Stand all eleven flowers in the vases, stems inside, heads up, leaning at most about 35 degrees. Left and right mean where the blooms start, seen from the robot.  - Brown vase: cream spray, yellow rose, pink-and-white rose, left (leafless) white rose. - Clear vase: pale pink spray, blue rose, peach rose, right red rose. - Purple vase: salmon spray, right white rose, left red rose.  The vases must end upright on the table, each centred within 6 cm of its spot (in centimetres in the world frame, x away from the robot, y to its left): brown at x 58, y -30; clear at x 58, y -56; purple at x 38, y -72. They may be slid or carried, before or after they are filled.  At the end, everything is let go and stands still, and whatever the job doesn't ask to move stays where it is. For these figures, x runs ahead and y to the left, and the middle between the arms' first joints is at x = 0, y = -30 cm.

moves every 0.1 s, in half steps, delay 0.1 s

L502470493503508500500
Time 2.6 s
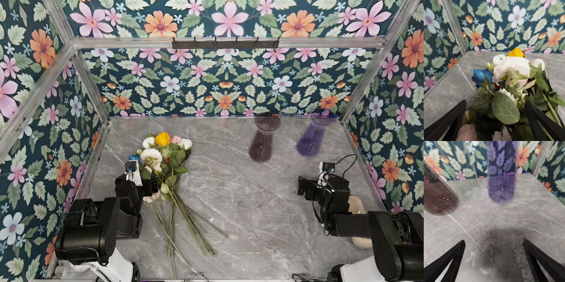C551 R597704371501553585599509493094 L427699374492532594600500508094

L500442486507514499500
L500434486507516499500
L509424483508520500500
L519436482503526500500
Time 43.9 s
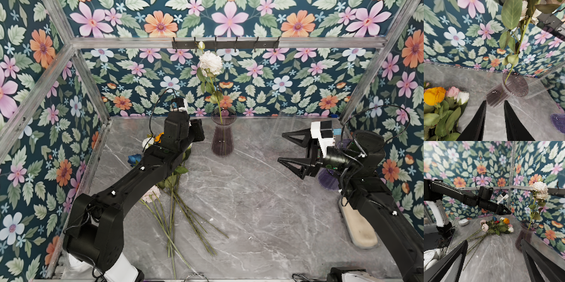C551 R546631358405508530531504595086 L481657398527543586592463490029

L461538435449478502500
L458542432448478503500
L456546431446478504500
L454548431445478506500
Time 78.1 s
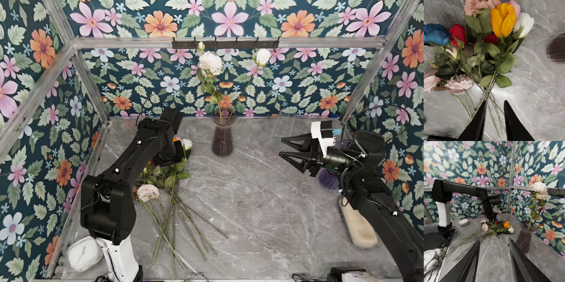C551 R546631358405508530531503595047 L458685375501598518595494532029

L477514458472484499500
L477514458472484499500
L476514460472484499500
L477514461473486498500
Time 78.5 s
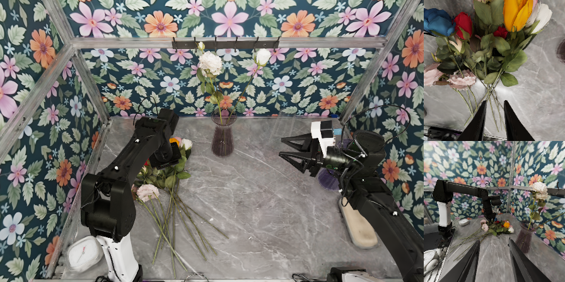C551 R546631358405508530531503595047 L455687373501599512593495538029

L478514463473486498500
L478512463475486499500
L483512464475488499500
L487508466477492499500
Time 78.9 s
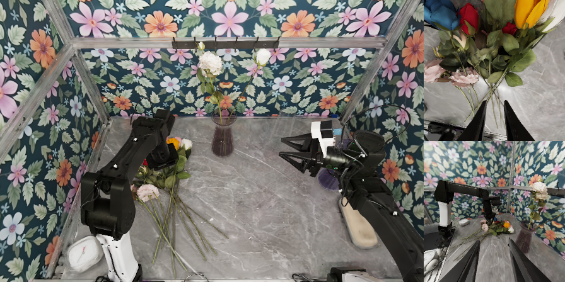C551 R546631358405508530531503595047 L453688372501600508591496542029

L491504467480494500500
L492502469482494501500
L494502470482494501500
L492502472482494501500
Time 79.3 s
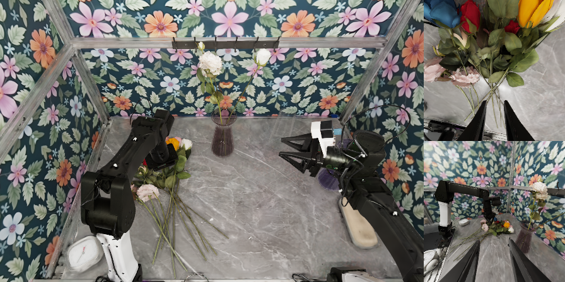C551 R546631358405508530531503595047 L453689372501600506590496543029

L492504472484494501500
L492504474487496501500
L493504479490498501500
L498502486493500501500
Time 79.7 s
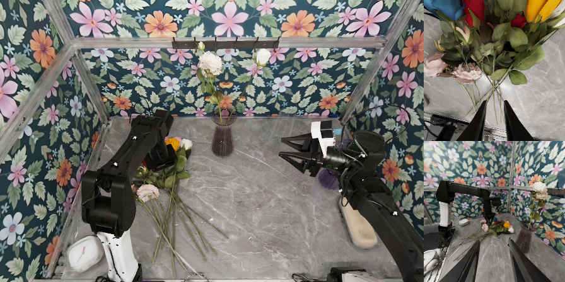C551 R546631358405508530531503595047 L452689370501600501589498545029

L499502493
hold
hold
hold
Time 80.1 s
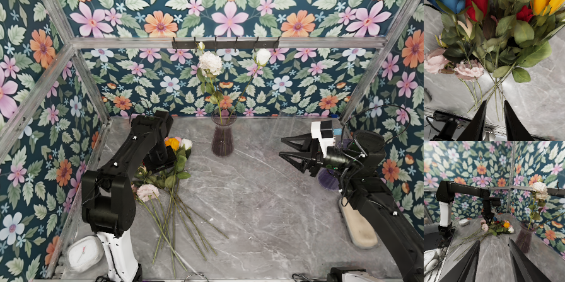C551 R546631358405508530531503595047 L451689368501600498589500545029

hold
L501526504501502499494
L501550507503502500494
L500574508503504500491
L500584511503504500494
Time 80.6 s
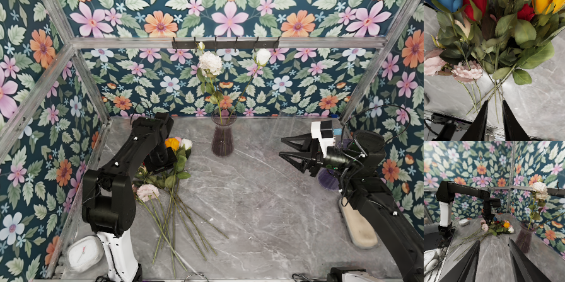C551 R546631358405508530531503595047 L451694368501600498589500545021

L501560516504504499500
L500554517507504499500
L500546514507504499500
L500544508
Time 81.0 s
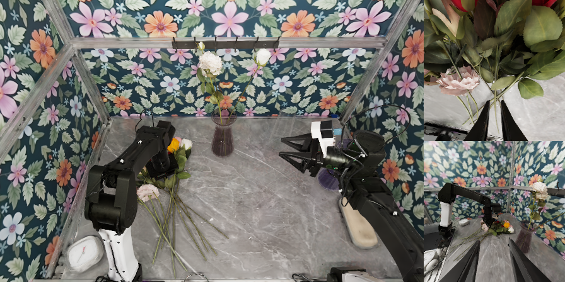C551 R546631358405508530531503595047 L451702369501600498589500545018

L501542507
L500538506
L500536503
L499526501
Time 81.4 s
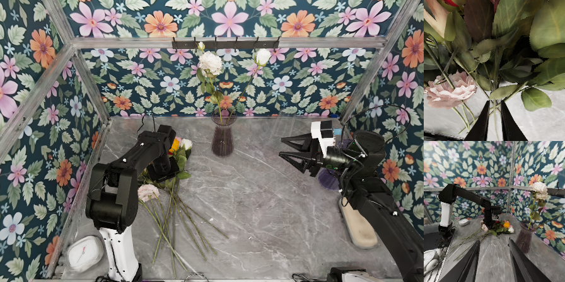C551 R546631358405508530531503595047 L452707369501600499589499545018

L499524501
L499524499
L497528497
L497530497
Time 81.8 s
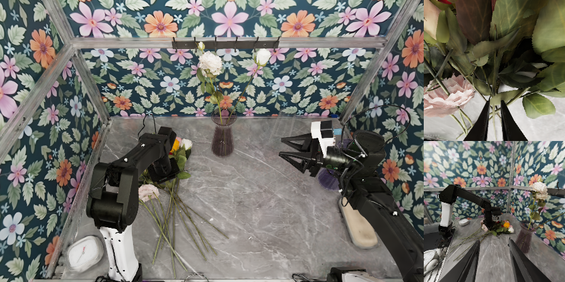C551 R546631358405508530531503595047 L452710370501600500589499545018

L497528497
L497520497
L497514497
L497512497
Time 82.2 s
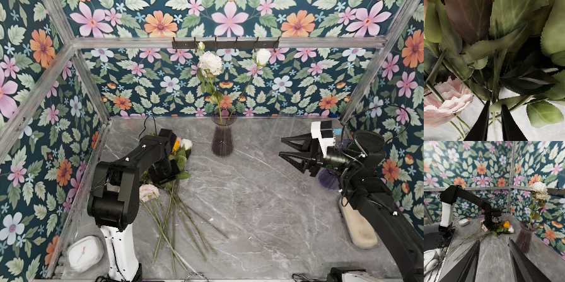C551 R546631358405508530531503595047 L452712370501600500589499545018

L499512496
L499512496
L497510494
L499506499
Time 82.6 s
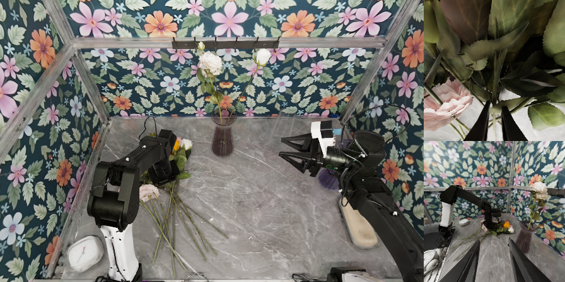C551 R546631358405508530531503595047 L451713370501600500590499544018

L499502499
hold
hold
hold
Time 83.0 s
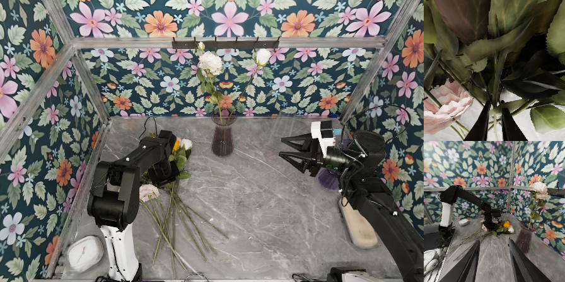C551 R546631358405508530531503595047 L451713370501600500590499543018

hold
L501498499500500500494
L500498500500500500494
L500498500500500500491
L500498500500500500493
L500498500500500500495
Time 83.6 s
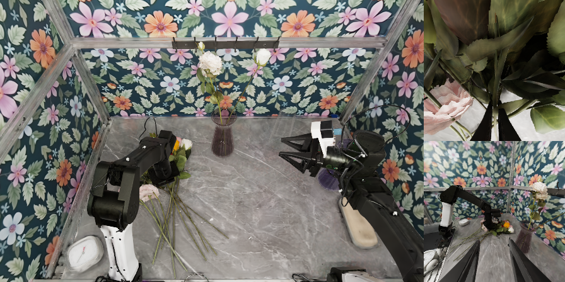C551 R546631358405508530531503595047 L451713370501600500590499543007

L500498500500500500495
L500498500
hold
hold
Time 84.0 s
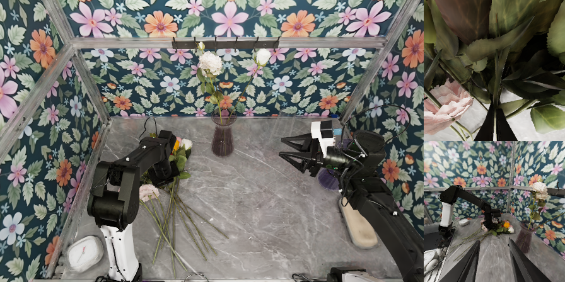C551 R546631358405508530531503595047 L451713370501600500590499543003

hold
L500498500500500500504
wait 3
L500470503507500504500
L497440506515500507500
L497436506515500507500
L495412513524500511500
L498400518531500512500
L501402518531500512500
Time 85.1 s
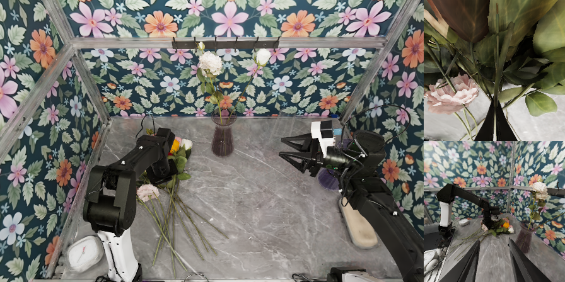C551 R546631358405508530531503595047 L450707369499600504590499543001

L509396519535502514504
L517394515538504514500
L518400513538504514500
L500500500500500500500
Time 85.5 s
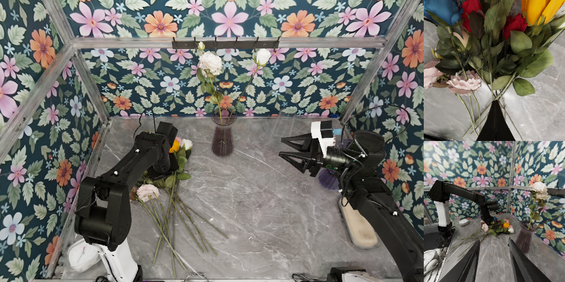C551 R546631358405508530531503595047 L452694369494598517592499540000

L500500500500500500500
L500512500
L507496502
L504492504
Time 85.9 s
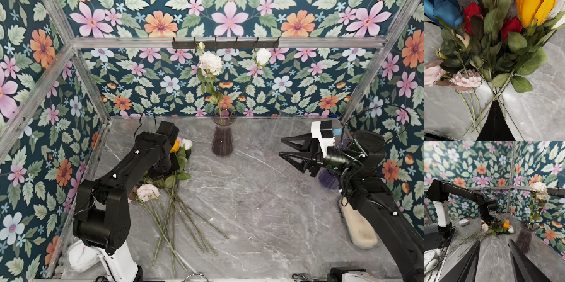C551 R546631358405508530531503595047 L452694369493598517592500540000

L504492504
L490500515490494493522
L477508525476488487522
L472530532472486485515
L470556523469486485500
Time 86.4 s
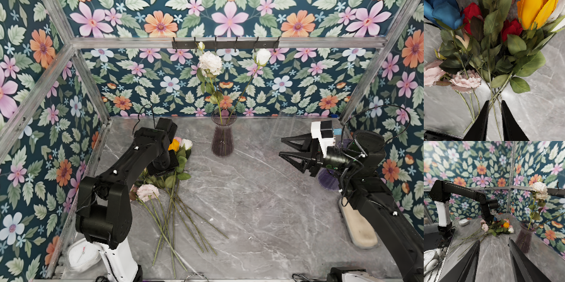C551 R546631358405508530531503595047 L451693372496599513590498543021

L484572501476494489500
L497566497485498493500
L503548500494500494500
L501546501
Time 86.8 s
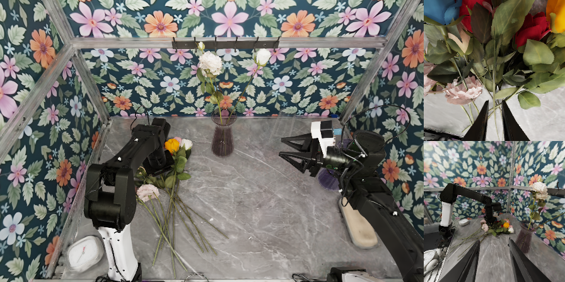C551 R546631358405508530531503595047 L448702373500600502588499547021

L500548503
L498546504
L497538503
L497534503
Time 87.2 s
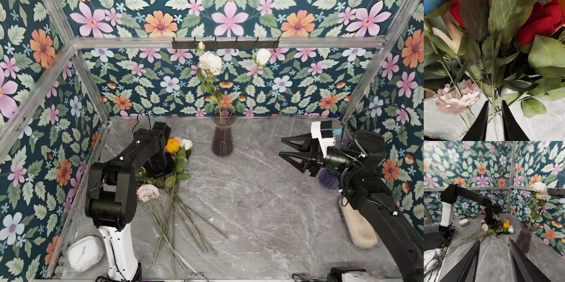C551 R546631358405508530531503595047 L448707373501600502588498547021

L497532503
L496536501
L494538500
L496538498
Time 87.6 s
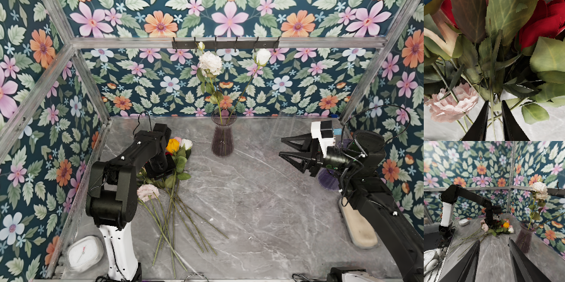C551 R546631358405508530531503595047 L448709374501600503588498547021

L496532498
L496526498
L496522498
L494520497
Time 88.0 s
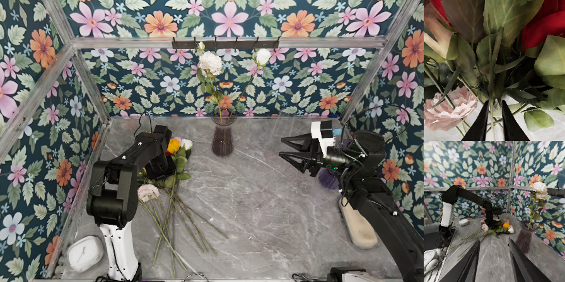C551 R546631358405508530531503595047 L448711374501600503588498547021

L496520496
L496520496
L496518496
L497510497
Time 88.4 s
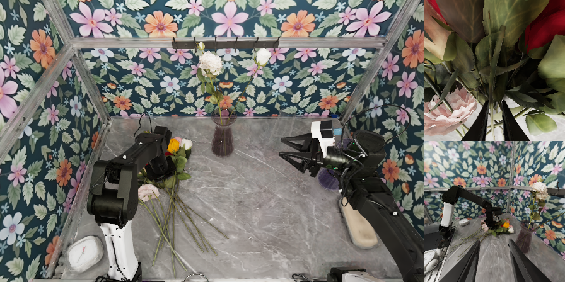C551 R546631358405508530531503595047 L448712374501600502588498547021

hold
hold
hold
L497500500501502501494
L494502497501500501494
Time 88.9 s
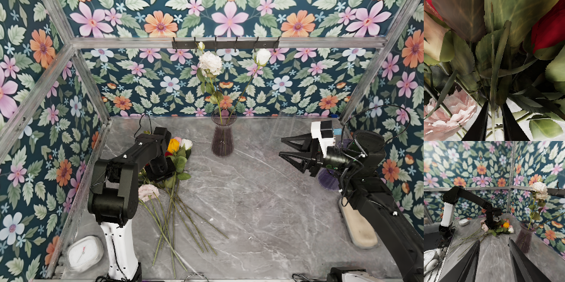C551 R546631358405508530531503595047 L448713374501600501588498547020

L494502497500500500489
L494498500501500501491
L497496503501500501493
L499496501501500501495
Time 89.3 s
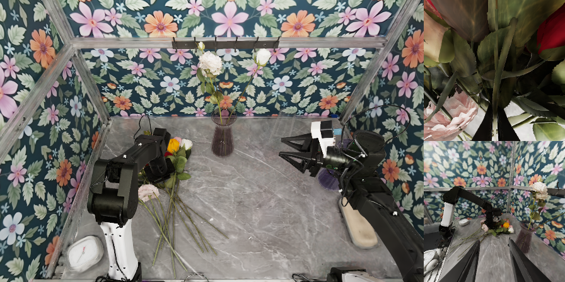C551 R546631358405508530531503595047 L447714373501600501588498547006

L499494501
L499494501
L499496501
L500496503
L500496503503500500504
L499496501
L499496501
L500496500
L499496499
L499496499
L499496499
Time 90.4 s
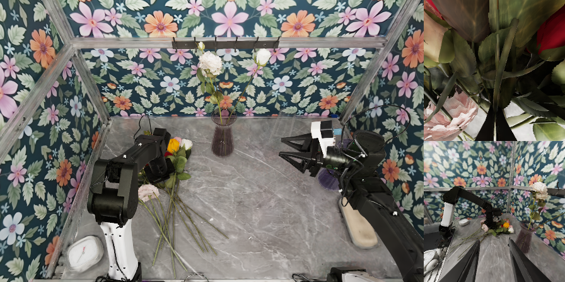C551 R546631358405508530531503595047 L447714373501600501588498547002

L500496500
L499496501
L499496501
L499496501
L499496501
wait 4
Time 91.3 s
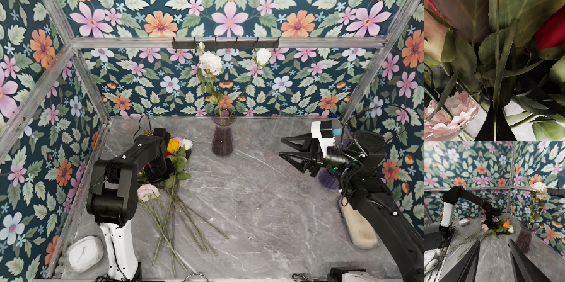C551 R546631358405508530531503595047 L447714373501600501588498547002

hold
L498470504507500504500
L498440507515500507500
L498438507515500507500
L500424508518500510500
L501424507520500512500
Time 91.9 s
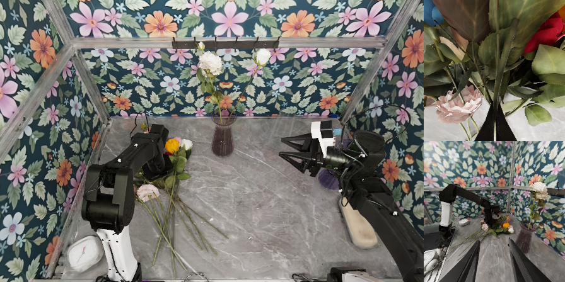C551 R546631358405508530531503595047 L445706374499600509588497547002

L506428506518502513500
L517416509527504513500
L525410509531506512500
L528414509532506511500
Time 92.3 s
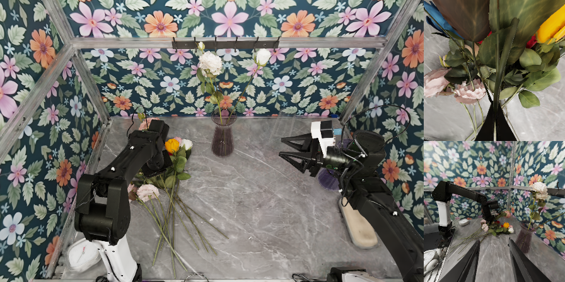C551 R546631358405508530531503595047 L446695373493598518589498545002

L537418504535508511500
L542424501536508512500
L540442501532508511500
L544442503535508511500
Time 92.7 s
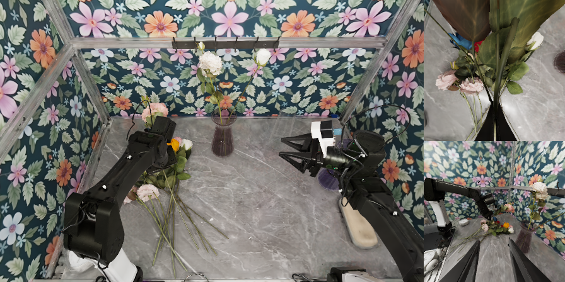C551 R546631358405508530531503595047 L452680371489592537593496536002

L544438505538508511500
L541444508537508509500
L545434510539508509500
L545428510542510510500
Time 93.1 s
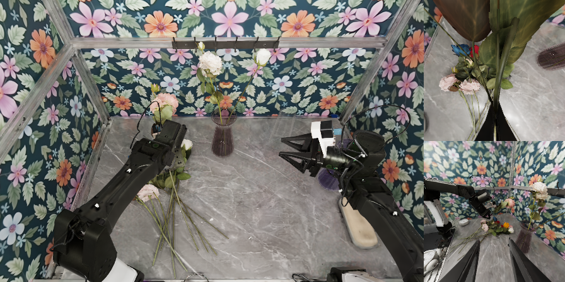C551 R546631358405508530531503595047 L458672369488585551595496529002

L544436511538508508500
L548432510539512507500
L549426508542514507500
L546436508538514505500
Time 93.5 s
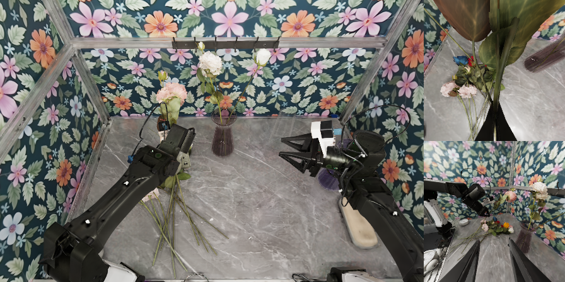C551 R546631358405508530531503595047 L464664367488577563597496523002

L552428508541516505500
L555422508542520504500
L552432508537518504500
L556426507538522500500
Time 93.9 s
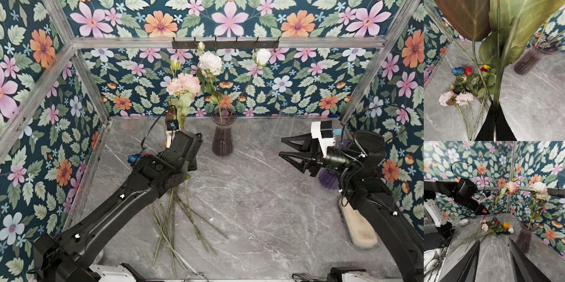C551 R546631358405508530531503595047 L471655365494565575599496512002

L561420506540526498500
L555432506534522498500
L562426502537528495500
L568420502538532494500
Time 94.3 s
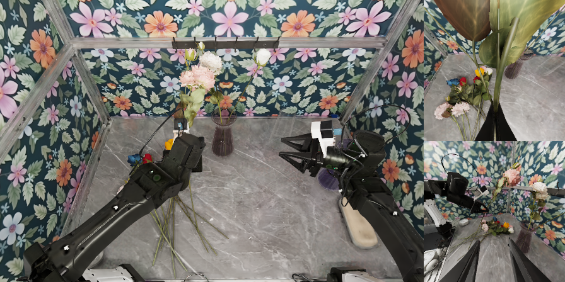C551 R546631358405508530531503595047 L477647364503554584600497499002

L558434503531526492500
R475498499499490499500 L566426500531534489500
R450496500499482496500 L576422496533540488500
R429492501499474496500 L589418490534550487500
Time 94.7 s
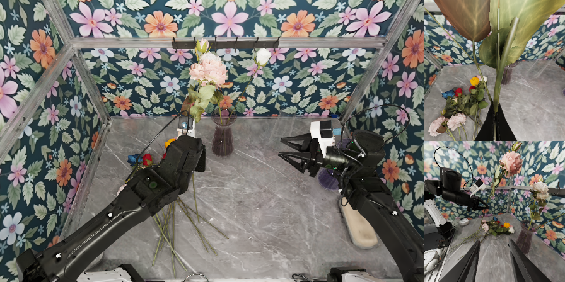C551 R543631358404509527527504596047 L483639362515543589599498485002

R424490501500472494500 L595412484534556484500
R424492501499476496500 L595410484536558483500
R422494502499480496500 L595410481536560483500
R424496504500488497500 L597408480536562483500
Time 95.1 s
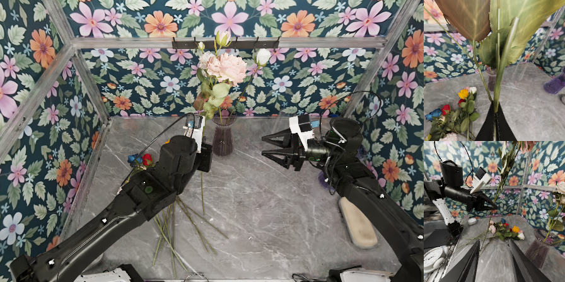C551 R529630358401511511511504599047 L492631360537532587592498462002

R425496508500494497500 L595406476534562481500
R450496511 L575420481529548484500
R456494514 L567418483529544484500
R459494515503506500500 L563416487527540482500
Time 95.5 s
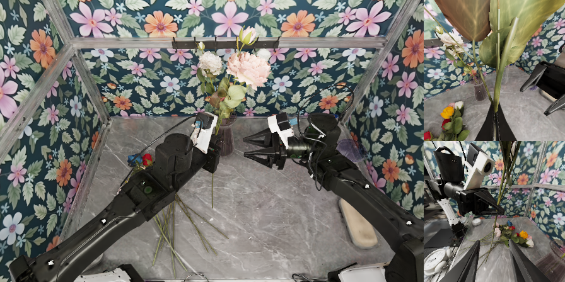C551 R519630358401512506507505600047 L501626357557524579581499442002

R453492512503506500500 L561414489529540481500
R464494512503504500500 L553418491526532481500
R471490513504506502500 L540426493523524484500
R476488515504506502500 L531432495519516485500
